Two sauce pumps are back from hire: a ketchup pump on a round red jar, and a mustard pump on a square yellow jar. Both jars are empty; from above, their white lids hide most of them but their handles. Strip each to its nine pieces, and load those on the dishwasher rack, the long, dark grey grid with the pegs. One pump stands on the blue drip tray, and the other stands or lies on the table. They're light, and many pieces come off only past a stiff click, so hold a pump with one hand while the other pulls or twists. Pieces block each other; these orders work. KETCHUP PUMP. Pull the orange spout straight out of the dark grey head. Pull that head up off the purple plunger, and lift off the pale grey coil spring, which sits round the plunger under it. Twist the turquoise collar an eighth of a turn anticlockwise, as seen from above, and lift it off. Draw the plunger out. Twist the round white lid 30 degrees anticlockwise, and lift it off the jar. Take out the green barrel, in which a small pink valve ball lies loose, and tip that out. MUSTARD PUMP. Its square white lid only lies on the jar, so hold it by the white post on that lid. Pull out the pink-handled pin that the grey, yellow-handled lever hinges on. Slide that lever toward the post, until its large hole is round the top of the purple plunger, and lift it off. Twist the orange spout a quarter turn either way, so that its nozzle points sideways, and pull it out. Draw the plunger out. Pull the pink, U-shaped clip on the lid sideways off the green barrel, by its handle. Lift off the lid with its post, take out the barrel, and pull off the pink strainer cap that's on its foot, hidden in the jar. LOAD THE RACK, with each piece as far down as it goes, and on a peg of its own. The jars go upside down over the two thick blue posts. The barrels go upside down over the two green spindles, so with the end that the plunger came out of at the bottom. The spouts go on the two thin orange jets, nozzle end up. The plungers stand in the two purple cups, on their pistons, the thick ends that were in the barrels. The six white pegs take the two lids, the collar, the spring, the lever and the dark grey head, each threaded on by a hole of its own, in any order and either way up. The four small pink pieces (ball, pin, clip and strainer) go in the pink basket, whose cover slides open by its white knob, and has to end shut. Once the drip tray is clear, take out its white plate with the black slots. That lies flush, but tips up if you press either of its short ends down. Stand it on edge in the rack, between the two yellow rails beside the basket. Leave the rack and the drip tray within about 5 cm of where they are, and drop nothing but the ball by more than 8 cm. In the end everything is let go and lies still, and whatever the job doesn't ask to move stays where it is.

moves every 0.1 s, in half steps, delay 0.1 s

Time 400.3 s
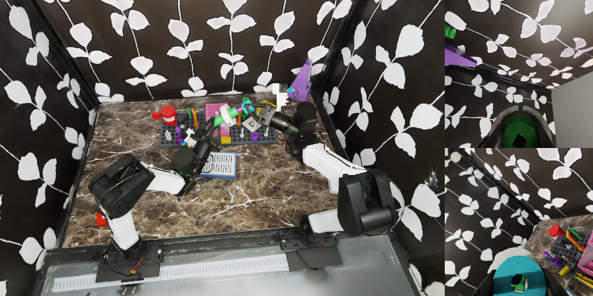C557 R518640388415496552531576557041 L491653385540474588448414498028

R511466500 L482512495
R509468501 L486510493
R508468499 L488510492
R508468499 L490510491
R506470498 L492510492
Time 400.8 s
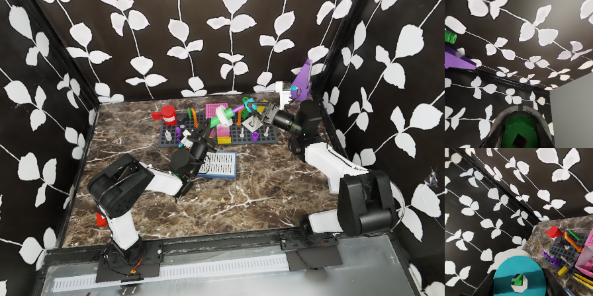C557 R520639389415496552532575558041 L487655384539473588448415497028

R503470497 L495508493
R500472496 L499506494
R500472496 L500508496
R499472498 L500508496
R499472498 L500508496
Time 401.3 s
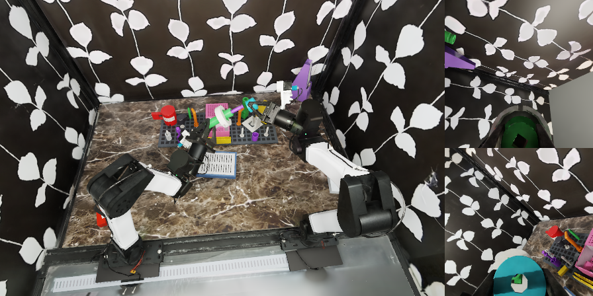C557 R521638388415496552531576558040 L487655384539473588447415497028

R500476500 L500508496
R501488497 L501506497
R500498500
hold
hold
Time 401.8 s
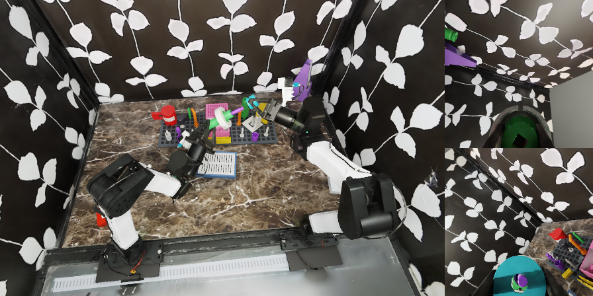C557 R521635388414494552530576558040 L487655383541473587447415498028

hold
L500504500
L500504500
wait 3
R508514503503500492490
R515526504504500485490
R529552507508498473490
R536572508510494463490
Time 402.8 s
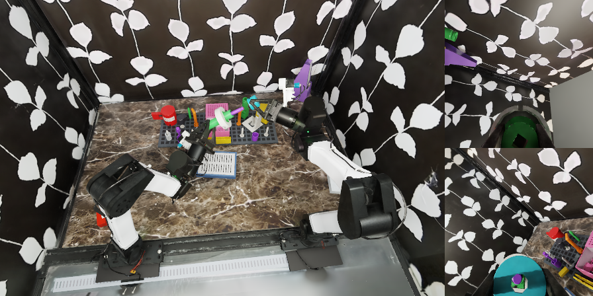C557 R523636389415497552533575558040 L487655383541473587447415498028

R528564505509492466490
R519576509509490461490
R512586512511488454490
R509572511510490463490
R503582516509490461490
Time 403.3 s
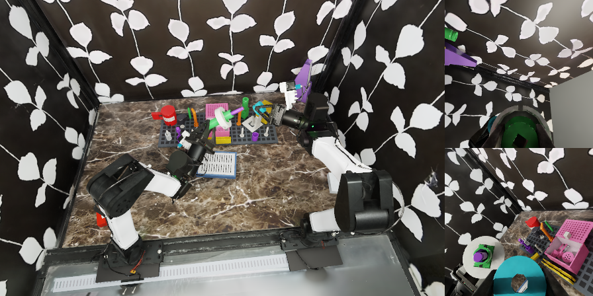C557 R529647392415513551547562563040 L487655383541473587447415498028

R496588521510490457490
R495572519508490464490
R497580523509492459490
R492586523511492456490
R493574518510492463490
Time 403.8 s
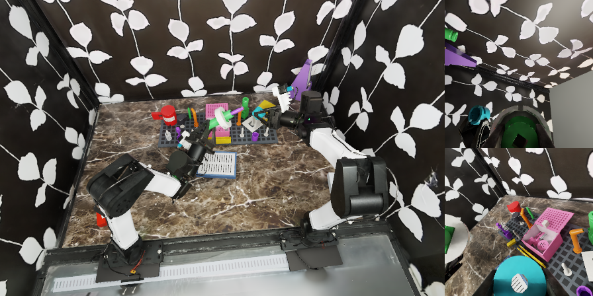C557 R529659397417529548556547568040 L487655383541473587447415498028

R492582523509492459490
R494586527511492456490
R491570525510494463490
R483574527508494462490
R475574533509494459490
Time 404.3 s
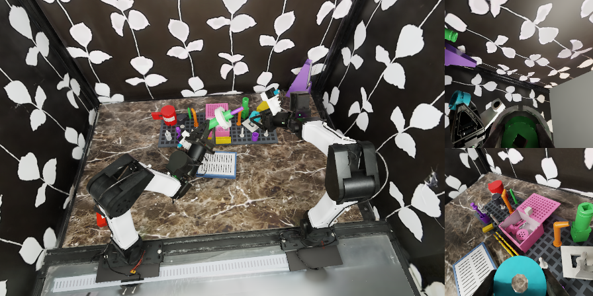C557 R528672402424544548562529573040 L486655383540473587447415498028

R470570537508492462490
R470574537508494464490
R475572533505496467490
R476564530506496469490
R478554525504496474490
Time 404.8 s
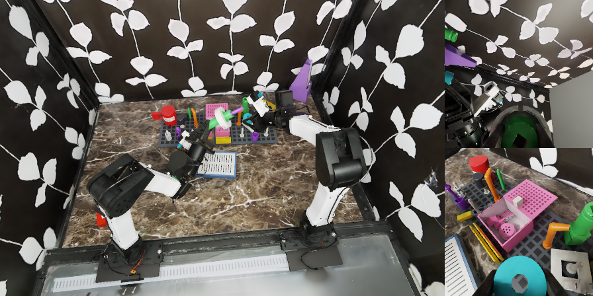C557 R522681409431555548564514576040 L486655383540473587447415498028

R487548516503498481490
R492546508501498487490
R494546502500498489490
R492540501501496491490
R490536502501496493490
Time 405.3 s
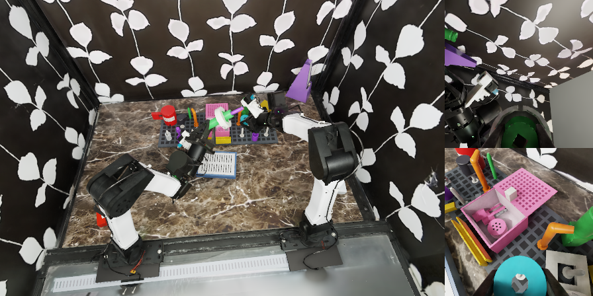C557 R520688413437561548564506576040 L486655383540473587447415498028

R492530501502496495490
R492530501
R493532499
R492532497
R493532494
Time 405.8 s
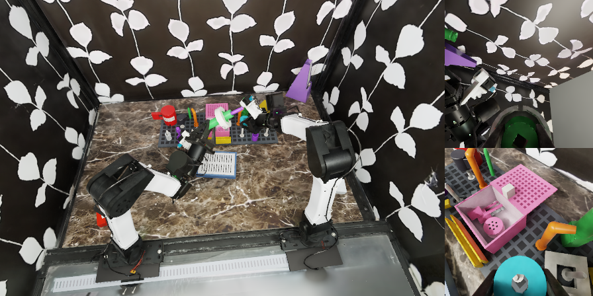C557 R520691414438562549564504576040 L486655383540473587447415498028

R494530492
R493530490
R493530488
R495528489
R497518493
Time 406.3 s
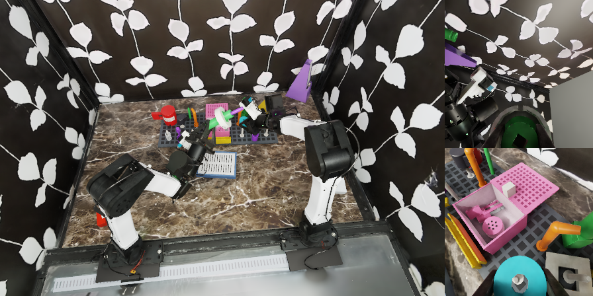C557 R519693414438562548564503577040 L486655383540473587447415498028

R499506498
hold
hold
hold
hold
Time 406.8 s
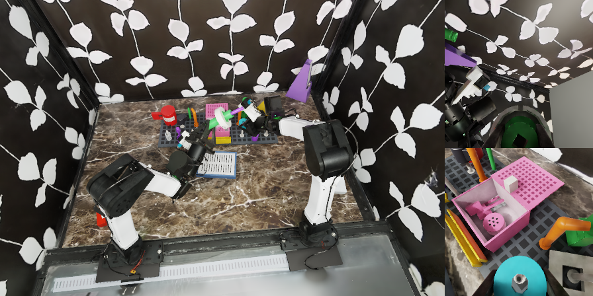C557 R519694413438562548563503578040 L486655383540473587447415498028

R499506498
R501510497
R499522498
R500528500
R500526500
R500522500
R499514503
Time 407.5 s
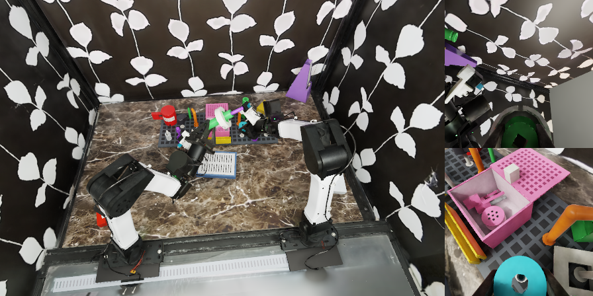C557 R519699412438563547563504578040 L486655383540473587447415498028

R497514503
R499518503501500502490
R499514503
R501512502
R499508503
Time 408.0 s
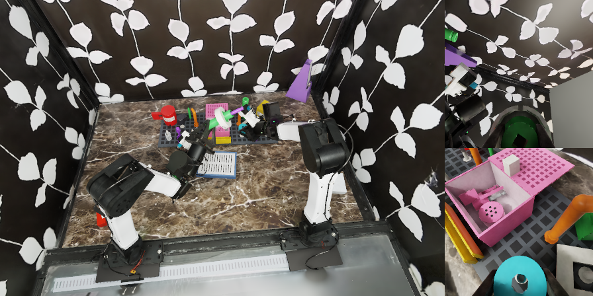C557 R519702412438563547563503578040 L486655383540473587447415498028

R499506503
R500504500
hold
hold
hold
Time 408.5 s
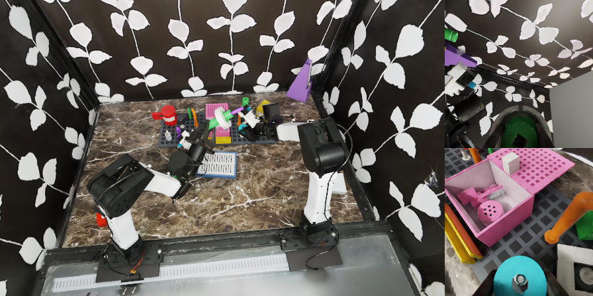C557 R519703412438562548563503578040 L486655383540473587447415498028

hold
R500502500
hold
R500506500
R500510500
R500512500
R500512500
R500514500
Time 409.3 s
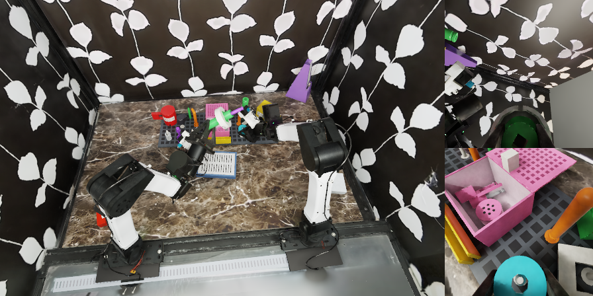C557 R519704413438563548563503578040 L486655383540473587447415498028

R500516500
R500514500
R500514500
R500514500
R500510500
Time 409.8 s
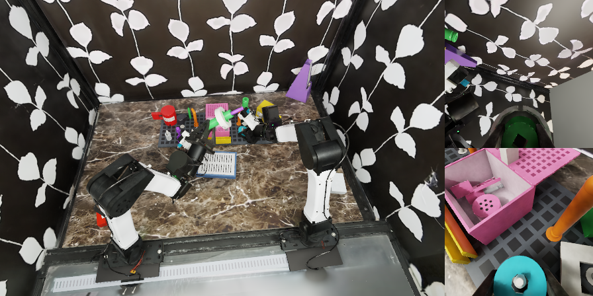C557 R519707413438562548563503578040 L486655383540473587447415498028

R499508498
R500506496
R500506496
R500506496
R500506496
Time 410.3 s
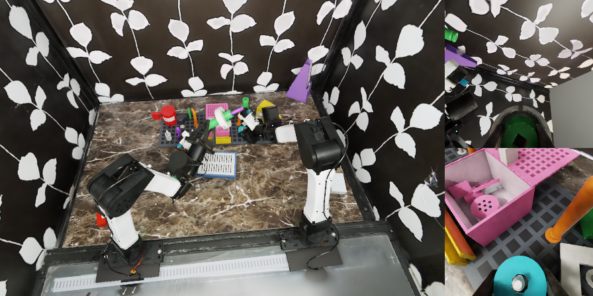C557 R519707413438561548563502578040 L486655383540473587447415498028

R500506496
R500506496
R500506496
R500506496
R500506496
R500506496
R500506496
R500506496
R501506497
R501506497
R501506497
R501506497
R501506497
R501506497
R501506497
R501506497
R501506497
R501506497
R501506497
R500500500500500500490
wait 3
L512492508504498498490
L523486514
R500498500 L541468530510496493490
R500496500 L557448536515496489490
R500496500 L558446534515496489490
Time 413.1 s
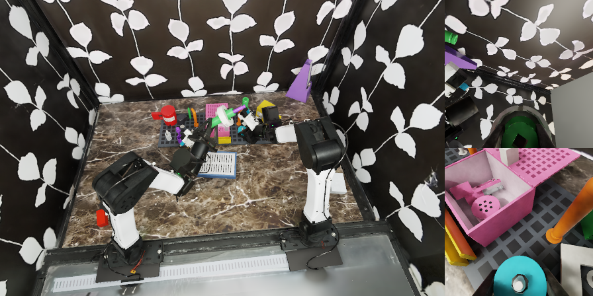C557 R518707413438561548563502578040 L488656386539473588448415497028

R500496500 L559448531515496489490
R500494500 L558448534513494490490
R500494500 L554454534511496491490
R500494500500500500514 L546462526509496492490
R500494500500500500512 L537470521508496494490
